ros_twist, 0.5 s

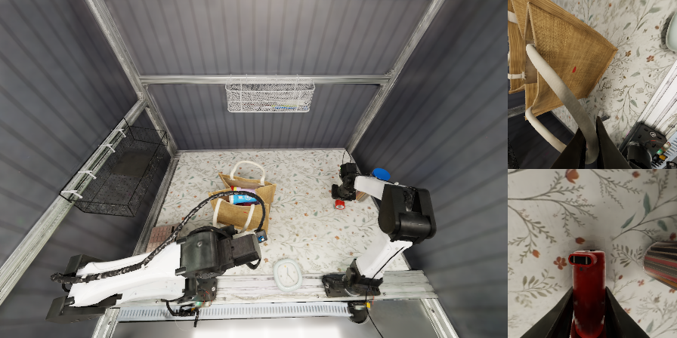R 379 -391 24, 25 -20 -95, -27 -95 14, 35. L 130 130 214, 56 -9 -82, -81 -25 -53, 10. Camera -51 61 796, 63 -1 -78, -2 -100 0

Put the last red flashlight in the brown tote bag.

right_twist: {linear: {x: -0.038, y: 0.174, z: 0.151}, angular: {x: 0.10, y: -0.34, z: 0.40}}
right_gripper: {position: 0.000}
left_twist: {linear: {x: 0.000, y: 0.000, z: 0.000}, angular: {x: 0.00, y: 0.00, z: 0.00}}
left_gripper: {position: 0.000}
